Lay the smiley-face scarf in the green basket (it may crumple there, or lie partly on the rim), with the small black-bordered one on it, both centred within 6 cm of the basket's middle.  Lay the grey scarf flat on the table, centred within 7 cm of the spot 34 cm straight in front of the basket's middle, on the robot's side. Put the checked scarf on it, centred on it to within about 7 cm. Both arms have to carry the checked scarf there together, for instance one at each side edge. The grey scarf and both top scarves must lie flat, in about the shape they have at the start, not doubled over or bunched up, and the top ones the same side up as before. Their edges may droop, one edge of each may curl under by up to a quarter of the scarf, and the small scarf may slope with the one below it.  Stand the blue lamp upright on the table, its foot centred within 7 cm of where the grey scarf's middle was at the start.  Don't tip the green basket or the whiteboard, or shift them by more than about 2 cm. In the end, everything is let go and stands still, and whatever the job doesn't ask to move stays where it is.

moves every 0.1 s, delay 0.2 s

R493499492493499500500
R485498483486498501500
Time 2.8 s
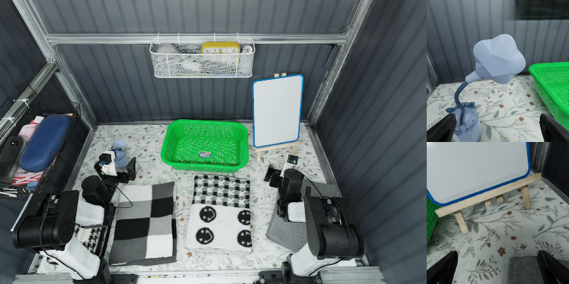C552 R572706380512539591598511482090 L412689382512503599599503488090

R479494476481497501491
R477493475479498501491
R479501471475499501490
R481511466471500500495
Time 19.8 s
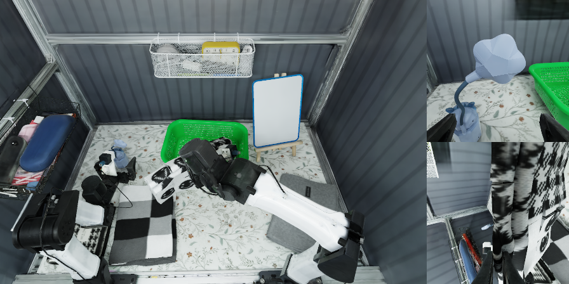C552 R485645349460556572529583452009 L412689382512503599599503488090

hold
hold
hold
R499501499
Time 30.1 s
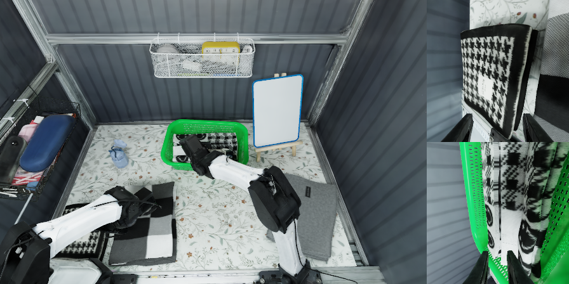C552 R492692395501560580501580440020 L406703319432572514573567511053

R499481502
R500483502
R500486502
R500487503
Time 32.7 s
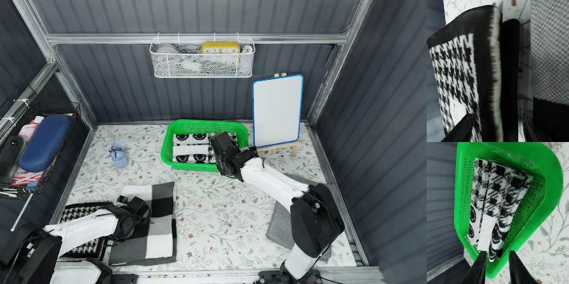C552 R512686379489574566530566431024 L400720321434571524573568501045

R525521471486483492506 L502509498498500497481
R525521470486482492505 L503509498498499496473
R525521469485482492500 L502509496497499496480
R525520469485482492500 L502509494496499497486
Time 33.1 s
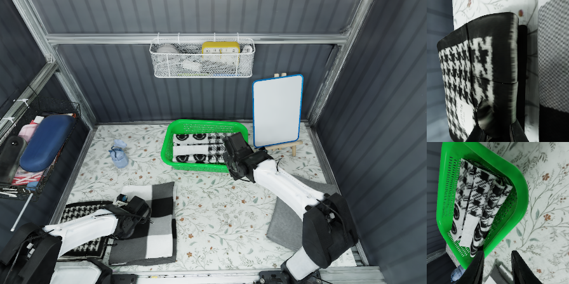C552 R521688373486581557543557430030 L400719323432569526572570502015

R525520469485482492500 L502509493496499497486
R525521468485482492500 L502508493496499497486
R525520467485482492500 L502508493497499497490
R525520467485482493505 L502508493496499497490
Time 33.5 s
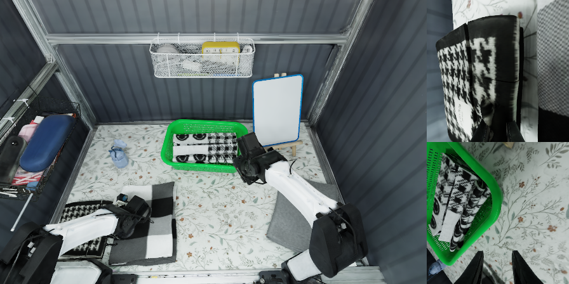C552 R530689366486587547557546432031 L400719323432569526572570502014

R525520466485483493505 L502508493497499497490
R525519467485483493500 L502508493496499497490
R525519466485482493500 L502507493496499497490
R525518467485482493500 L502507493496499497490
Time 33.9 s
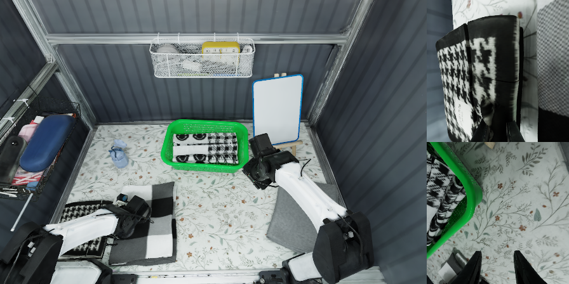C552 R539691359487592537568535436036 L400719323432569526572570503014

R525518466485483494500 L502507493497499497490
R525517466485483494505 L502507493497499497490
R525517465485483494505 L502507493496499497490
R525517465484482494505 L502507493496499497490
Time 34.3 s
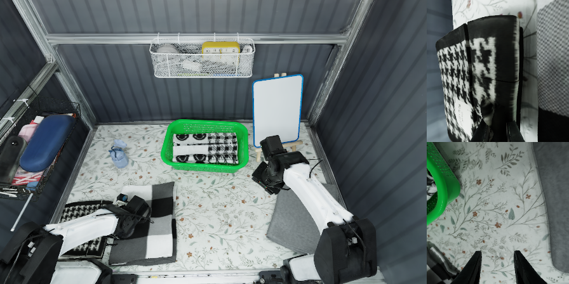C552 R548693352490596526579524443038 L400719323432569526572570502014

R525516465484482494500 L502507493497499497490
R523515467485484495500 L502507493497499497490
R520515469486485496500 L502507493496499497490
R517513473487487496500 L502507493496499497490
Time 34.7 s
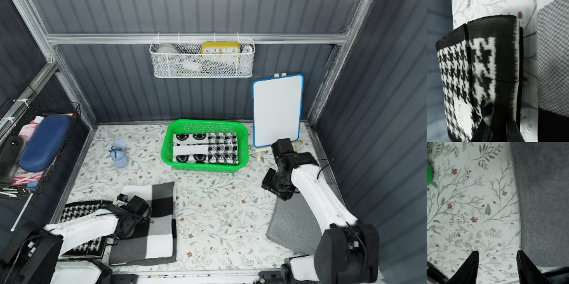C552 R556695345494599515587513453042 L400719323432569526572570502014

R511512479490490498500 L502507493497499497490
R509511481491492498500 L502507493496499497490
R509511482491494498500 L502507493496499497490
R509511483491495498500 L502507493496499497490
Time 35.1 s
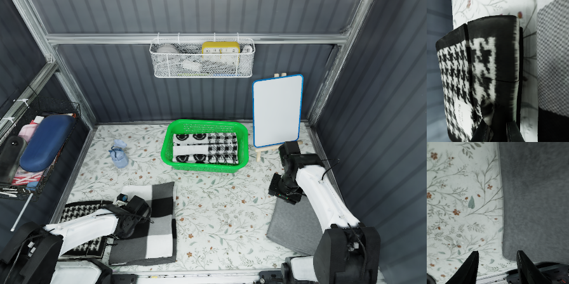C552 R560696341496599510592507461042 L400719323432569526572570502014

R509511483491495499500 L502507493497499497490
R508511483492495499500 L502507493497499497490
R508510483492495499500 L502507493496499497490
R507510484492496499500 L502507493497499497490
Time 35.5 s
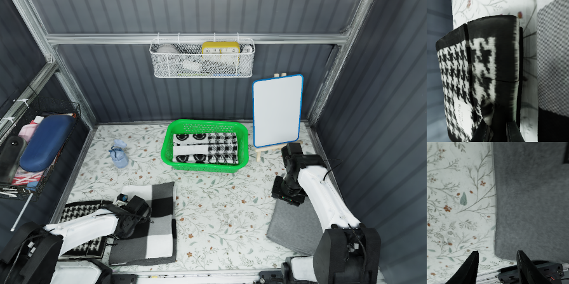C552 R563696339498600507593504464042 L400719323432569526572570502014

R505509486493497500500 L502507493497499497490
R503509488493498500500 L502507493496499497490
R501509489493499501500 L502507493497499497490
R500509490494499501500 L502507493497499497490
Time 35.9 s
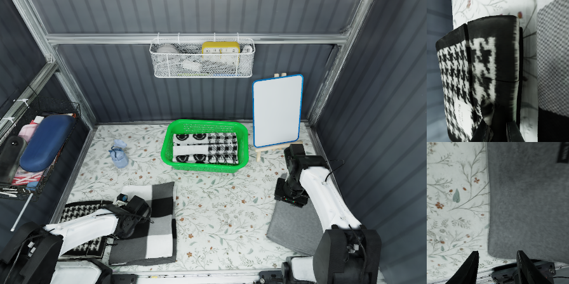C552 R565697337500600505594502467042 L400719323432569526572570502014

R500509490494500501500 L502507493496499497490
R500509491494500501500 L502507493496499497490
R499508492495500501500 L502507493497499497490
R499506494496500501500 L502507493497499497490
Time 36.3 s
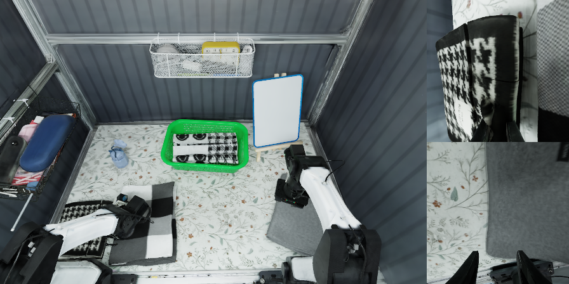C552 R565697336500600503595501468042 L400719323432569526572570503014

R499504497497500501500 L502507493496499497490
R499503499 L502507493496499497490
R499502500 L502507493497499497490
L502507493497499497490
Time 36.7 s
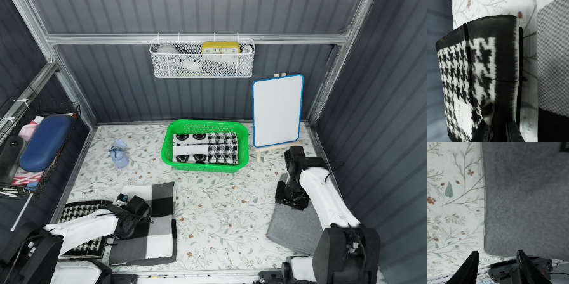C552 R565699335500600500595500468042 L400719323432569526572570503014

L502507493496499497490
L502507493496499497490
L495496496496499505490
L488485499496499513490
L483469500496499520490
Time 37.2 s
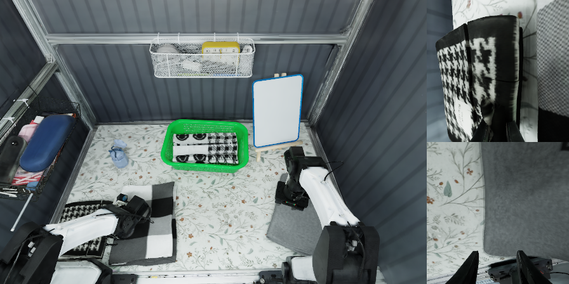C552 R565699335500600500595500468042 L400719323432569526572570502014

L478455501497499526490
L478435505500505526490
L480421508500510525490
L489414511500517520490
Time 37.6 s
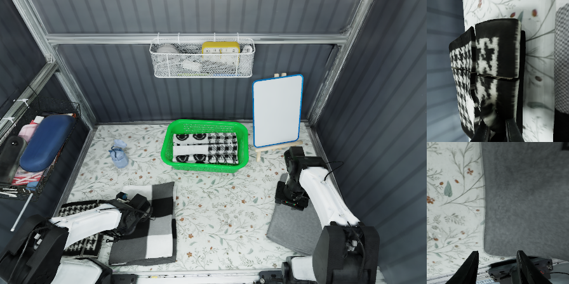C552 R565699335500600500595500468042 L397714324424561523563578500014

L497412513499523516490
L505421514496526514490
L510430513495528514490
L515441514494527514490
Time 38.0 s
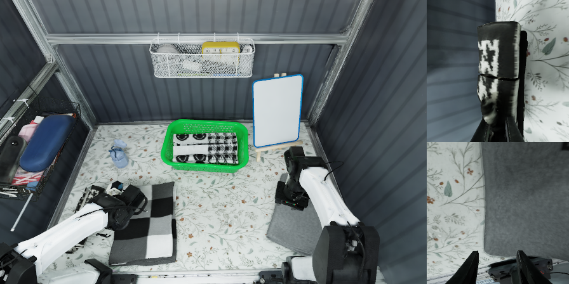C552 R565699335500600500595500468042 L397690329425553539555583494014

L518448514496525514490
L520455514498520512490
L520460514500517511490
L520462514502515509490
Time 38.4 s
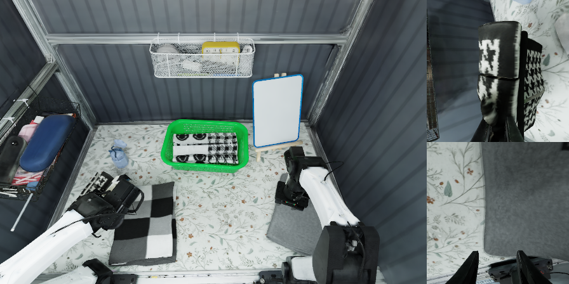C552 R565699335500600500595500468042 L404678333435552556546585475014

L521464514503514509490
L522464515504513508490
L523463516505513507490
L523463517506512506490
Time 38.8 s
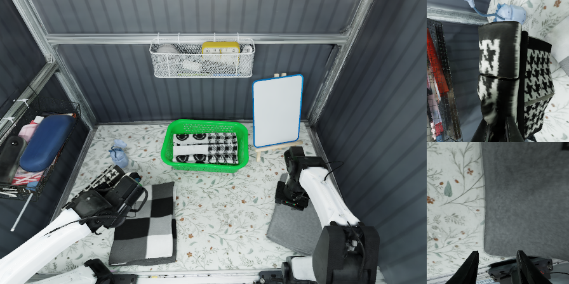C552 R565699335500600500595500468042 L411672337442551564538586466013

L525463518506512505490
L530467521507512504490
L535470523507511503490
L530475520507508502490
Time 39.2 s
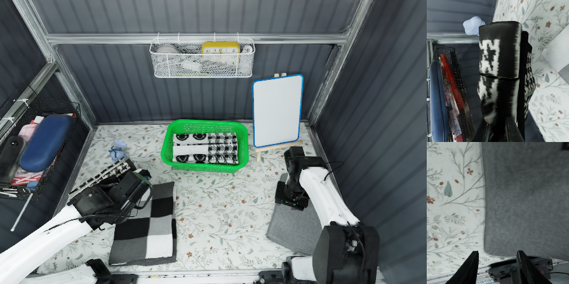C552 R565699335500600500595500468042 L421665342451549573528587460013

L532476521508508501490
L534476522508508500490
L539474524509509499490
L530475520509506498490
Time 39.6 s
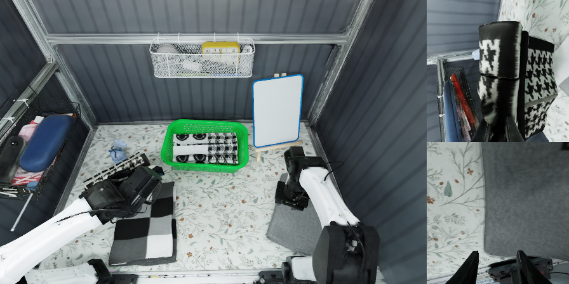C552 R565699335500600500595500468042 L431664347458547577520588457013

L531476520508507497490
L534475521508508498490
L542474524508510498490
L534477519508508497490
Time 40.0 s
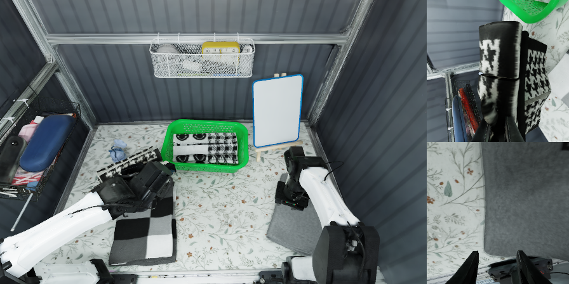C552 R565699335500600500595500468042 L440662353464546581515589457013

L534476519508508496490
L536474521508508496490
L544472525508510496490
L535475520507507496490
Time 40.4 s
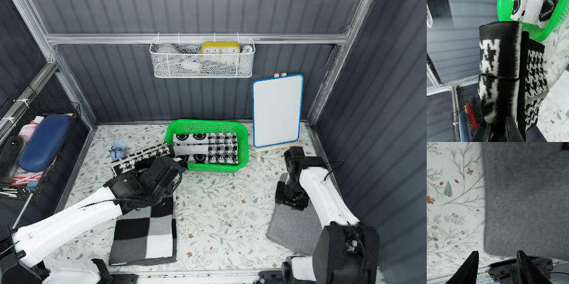C552 R565699335500600500595500468042 L450661358471544585509589456013

L535475520507508496490
L536474522507509496490
L543473526508510496490
L534475520508508495490
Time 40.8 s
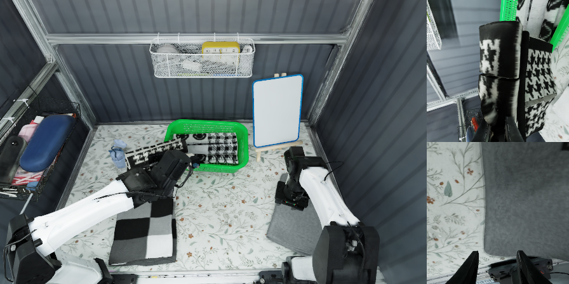C552 R565699335500600500595500468042 L460660364478544587504590456013

L532476524508507495490
L531475528509507495490
L536474537510507495490
L528475529510505494490
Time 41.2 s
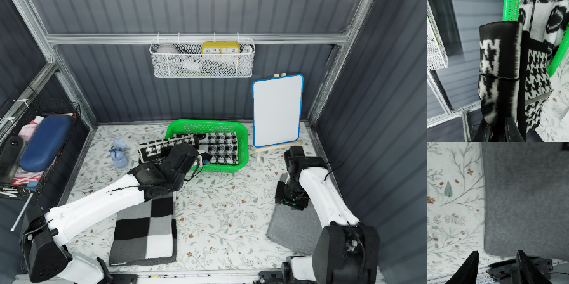C552 R565699335500600500595500468042 L470660370486543589499590456013

L524475532510504494490
L523473535511504494490
L526472544512504493490
L521474534511503493490
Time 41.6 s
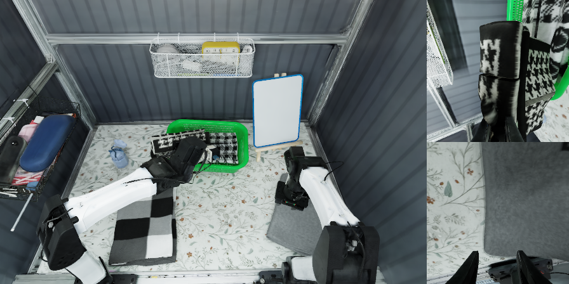C552 R565699335500600500595500468042 L477661378491542590496591458013

L522475534510503493490
L524473535511504493490
L527471543512505493490
L520473533511503493490
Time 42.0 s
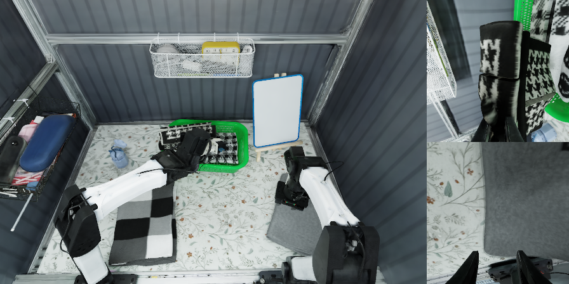C552 R565699335500600500595500468042 L483661389495539592494592461013

L520475534511504494490
L522473536512504494490
L526471543513505493490
L520472533511503493490
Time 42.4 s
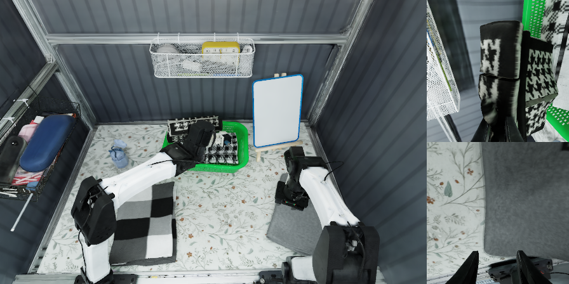C552 R565699335500600500595500468042 L489662399499536593492593464013

L516475534512503494490
L513475537513502494490
L511473535513502493490
L508478539514501493490
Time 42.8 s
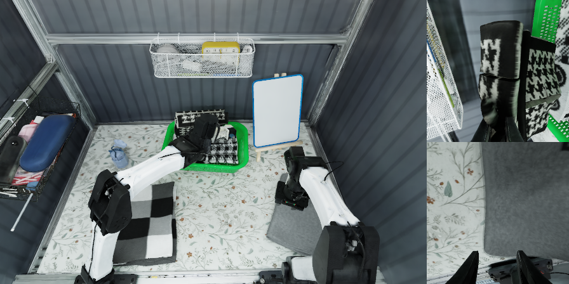C552 R565699335500600500595500468042 L494664410502532595491594468013

L507480541514501493490
L509479546517501493490
L507477535515500493490
L505482527512500493490
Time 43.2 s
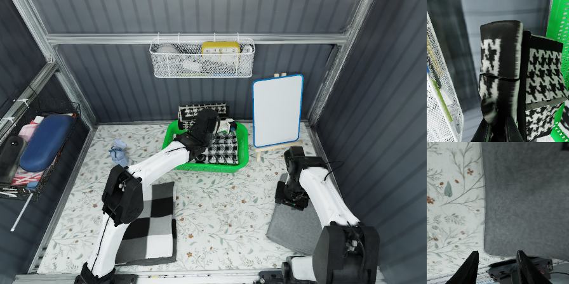C552 R565699335500600500595500468042 L496667422502527596492596473013

L506484522511501493490
L506490516510501493490
L504501511508501493490
L502506499504500494490
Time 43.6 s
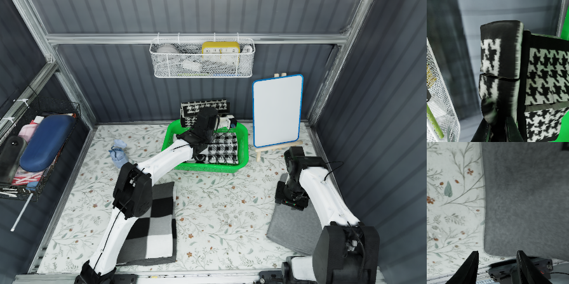C552 R565699335500600500595500468042 L496671429503523597492597477013

L502512490501500495490
L502512478498500495490
L500505468496500494490
L501487470498500493490
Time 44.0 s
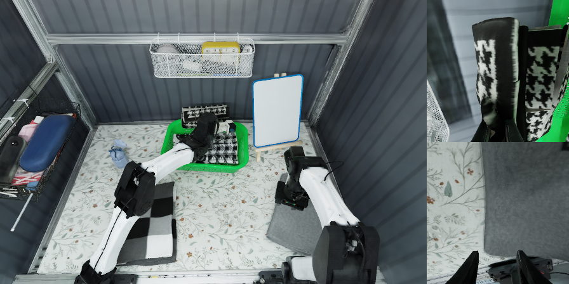C552 R565699335500600500595500468042 L495681429502526596492596474013

L503494466494500495490
L501501467492499495490
L497504464490498495490
L498492474494497494490
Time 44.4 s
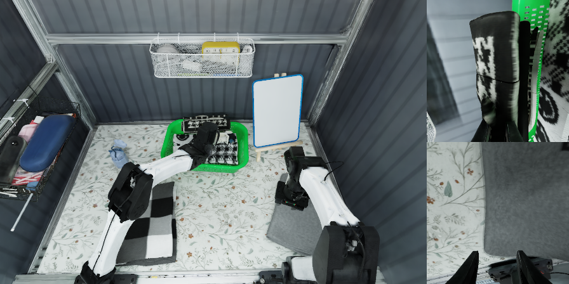C552 R565699335500600500595500468042 L495689418504537593491593464013

L499491475493497493490
L499494474492497493490
L500494475493497493490
L502499473489498494490
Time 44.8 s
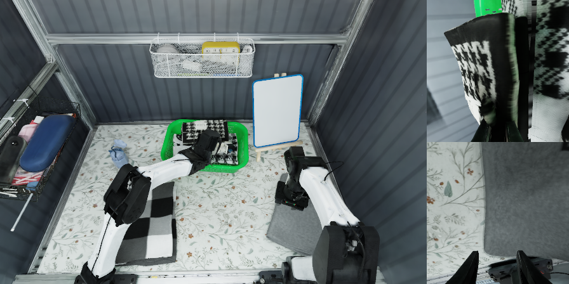C552 R565699335500600500595500468042 L493697409502549587490587451013

L502505473486497494490
L501505476487498495490
L502512474483499496490
L503516473480499496490
